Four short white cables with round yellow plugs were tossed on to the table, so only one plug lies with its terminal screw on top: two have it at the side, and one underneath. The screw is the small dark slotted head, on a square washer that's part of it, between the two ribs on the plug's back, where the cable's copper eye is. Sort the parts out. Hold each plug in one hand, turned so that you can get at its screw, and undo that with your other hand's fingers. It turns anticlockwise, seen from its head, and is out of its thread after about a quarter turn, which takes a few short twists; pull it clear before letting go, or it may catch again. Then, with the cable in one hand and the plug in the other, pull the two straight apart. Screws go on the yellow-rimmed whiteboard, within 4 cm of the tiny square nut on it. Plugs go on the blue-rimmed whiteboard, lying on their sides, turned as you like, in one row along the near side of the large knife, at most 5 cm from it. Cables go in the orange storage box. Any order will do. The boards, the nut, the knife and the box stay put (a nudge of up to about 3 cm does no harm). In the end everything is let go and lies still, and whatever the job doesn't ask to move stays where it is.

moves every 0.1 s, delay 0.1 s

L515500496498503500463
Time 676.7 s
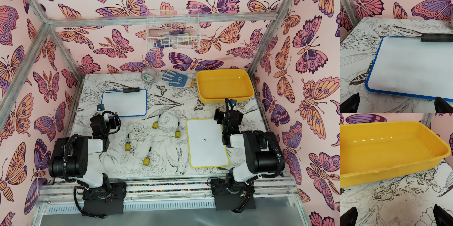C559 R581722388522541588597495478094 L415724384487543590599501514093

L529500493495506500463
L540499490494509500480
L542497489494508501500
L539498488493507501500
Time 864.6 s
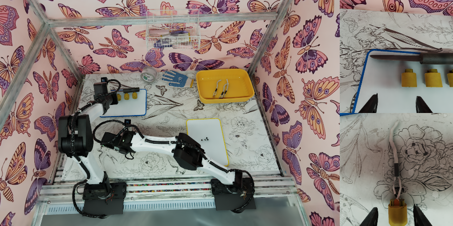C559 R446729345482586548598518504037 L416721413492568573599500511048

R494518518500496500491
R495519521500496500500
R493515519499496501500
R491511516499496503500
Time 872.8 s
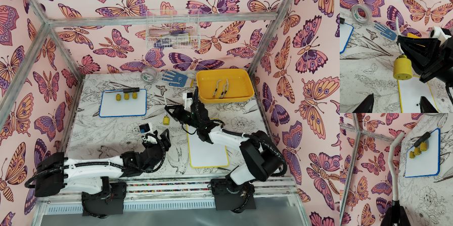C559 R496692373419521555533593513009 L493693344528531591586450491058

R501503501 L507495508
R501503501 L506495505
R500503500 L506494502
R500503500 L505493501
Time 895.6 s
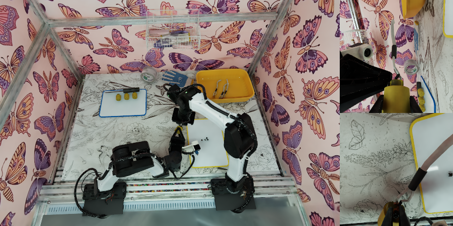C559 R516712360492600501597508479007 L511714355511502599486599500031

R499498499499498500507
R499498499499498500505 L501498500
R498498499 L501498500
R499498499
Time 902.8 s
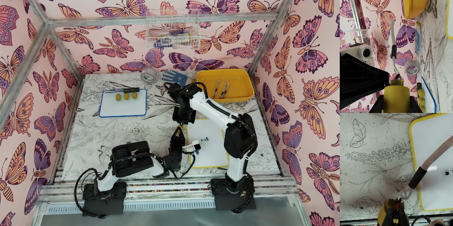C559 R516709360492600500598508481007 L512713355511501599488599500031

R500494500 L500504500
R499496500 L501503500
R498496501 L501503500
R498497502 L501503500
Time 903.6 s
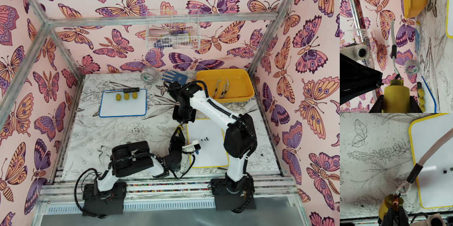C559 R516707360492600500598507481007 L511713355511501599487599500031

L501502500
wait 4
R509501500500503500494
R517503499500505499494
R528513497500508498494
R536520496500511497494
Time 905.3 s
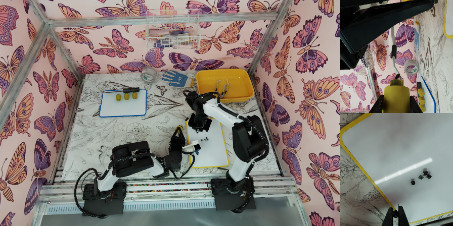C559 R540726356501600494590497457007 L511713355511502599487599500031

R517519503505507500494
R513517503505506500494
R510513503505505501494
R508512503504504501494
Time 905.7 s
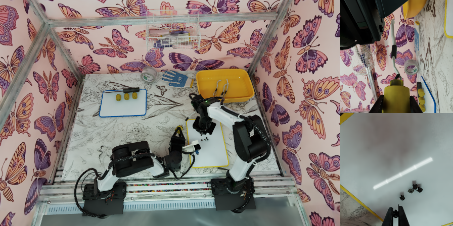C559 R545732356502600496588497452007 L512713356511502599487599500031

R506511502503503501494
R504510502503503501494
R503511500502502500494
R504512499
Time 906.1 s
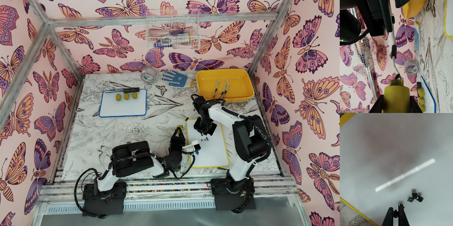C559 R546735357501600498587498451007 L511713356511502599487599500031

R504513498
R504514497
R505512497
R504509497
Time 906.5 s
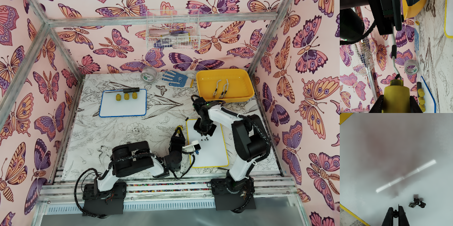C559 R546737357501600498587499451007 L512713356511502599487599500031

R504506498
R504506497
R504506496
R505506496
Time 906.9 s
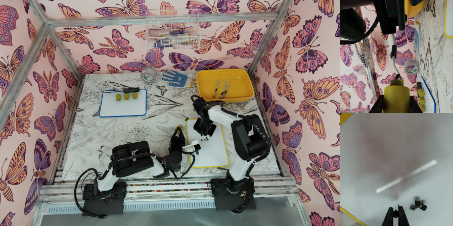C559 R546737358500600499587499451007 L512713356511502599487599500031

R504504496500502499514
R502502498500502500510
R501500500500501500507
hold
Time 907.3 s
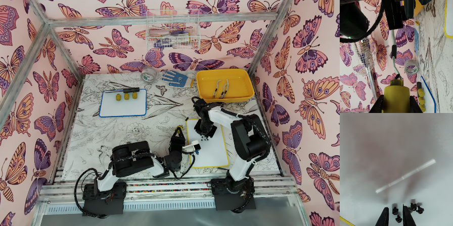C559 R547739356501600498586498449016 L512713356511502599487599500031

hold
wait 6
R495482504502501500500
R490464508504501499500
R480449517509502497518
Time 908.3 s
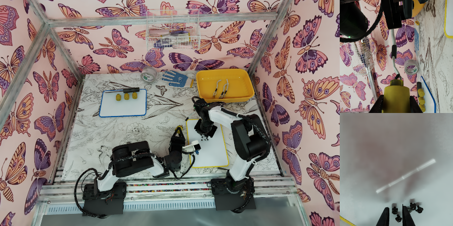C559 R547736358502600498585498448016 L512713356511502599487599500031

R473441522513503496518
R469442523515505494510
R470446523515507493500
R476461520512508492500
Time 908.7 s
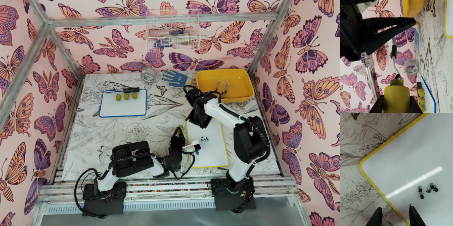C559 R535717368503599516584506447033 L512713356511502599487599500031

R483478515509507492500
R491492509505506492500
R495496505504504493500
R495500506504503496500
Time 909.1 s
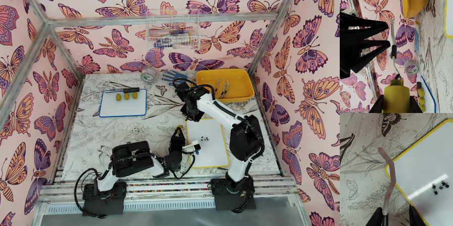C559 R530711372509597524582506443033 L512713356511502599487599500031

R495504505503502497500
R495508504502501498500
R493510504
R492510504503500498500
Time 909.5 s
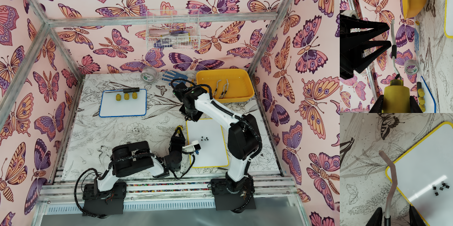C559 R530712373512596524581505441033 L512713356511502599487599500031

R492511504503500498500
R494511503
R496510501
R497508500
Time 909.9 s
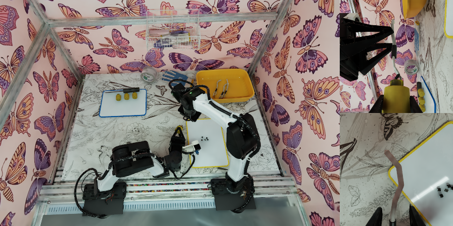C559 R528713374512596526580506441033 L512713356511502599487599500031

R497507500
R498507499
R498507499
R498506499
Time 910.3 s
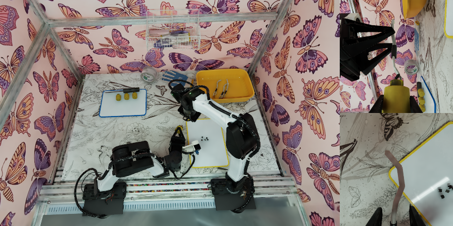C559 R528714374512596527580506441033 L512713356511502599487599500031

R499504500
hold
R500500500500500500466
R500500500500500500466
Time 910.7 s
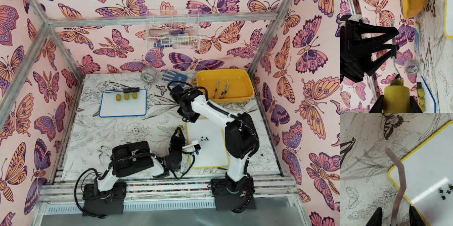C559 R528715374513595527581505441023 L512713356511502599487599500031

R500499500500500500487
R501500498499499500493
R501500498499499500493
R501500498499499500493
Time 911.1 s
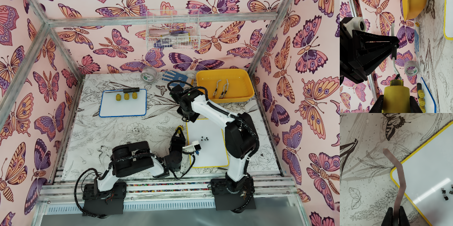C559 R527715374512595528580507441008 L512713355512502599487599500031

R501500498
R501500498
R501500498
R501500498
R501500498
R501500498
R501500498
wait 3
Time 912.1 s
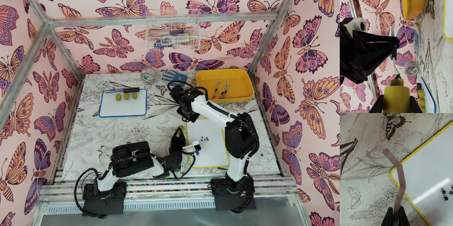C559 R527715374512595528581507441008 L512714355512502599487599500031

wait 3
L496499497499499501490
L492499493497499502490
L489498490496498502490
R501497501 L484497489496497503490
R502496503 L482497488496496504490
R504496505503501498493 L480497488496495504490
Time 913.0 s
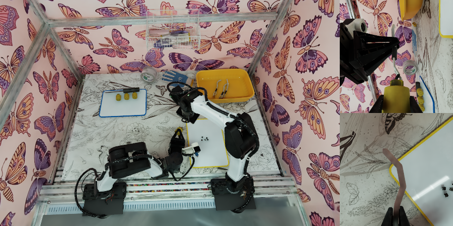C559 R526716372510597524582506442008 L511713353513505599485599497031

R505496508504501498493 L481498491497495503490
R505495510505502498493 L480498491497494503490
R505496510505502498493 L479499491497493504490
R505496510505502498493 L478499490497493505490
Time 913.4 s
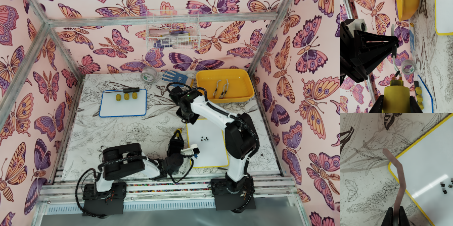C559 R526716371510597524582505443008 L510713350513509599484599493031

R504497510504502498493 L478499490498493505490
R493499502 L485500490497497504490
R487500498499499505493 L489500490497499503490
R487501497499499505493 L491500491497501503490
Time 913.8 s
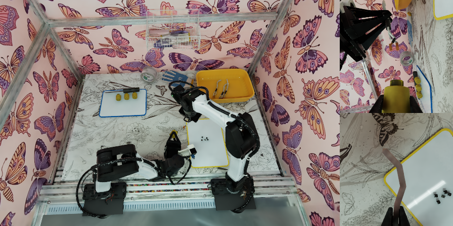C559 R531715374517594528580503441008 L504712348505510599481598491031

R488501497498499505493 L494501494498501502490
R489501496498499505493 L496502495498502502490
R492501497498499504493 L498501496
R495502498 L498501496
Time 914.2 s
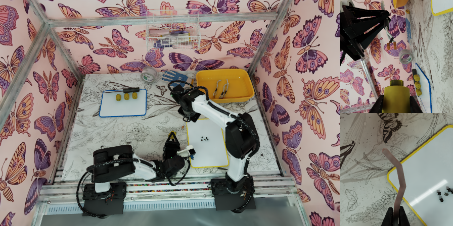C559 R528715374514595528581505442008 L503712348504511599481598490031

R498501498 L499500496
L500499497
L501499498
hold
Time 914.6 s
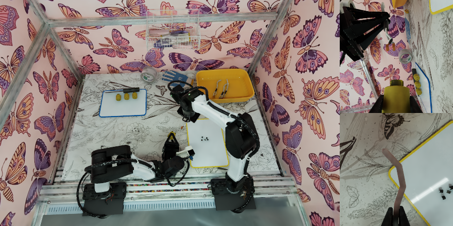C559 R527715374512596527581506442008 L502712347505512599480597489031

L502501500
L502501500
hold
hold
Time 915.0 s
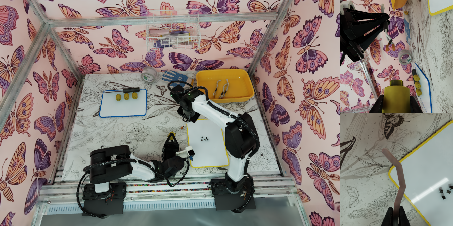C559 R527715374512596527581506442008 L503712347506513599480597489031

hold
hold
R512500511501500499493 L490501507499497495490
R522499521501499498493 L481503514499495490490
R530498529501498498493 L473504519498494487490
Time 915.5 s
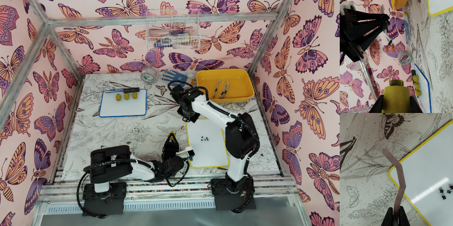C559 R528715374512596527581506442008 L502713347507513599481597488031

R536498534501497497493 L469503524498493484490
R535499534501495497493 L470501525498493481490
R533502532500494496493 L473499524499494479490
R533503532500494496493 L474500524499494479490
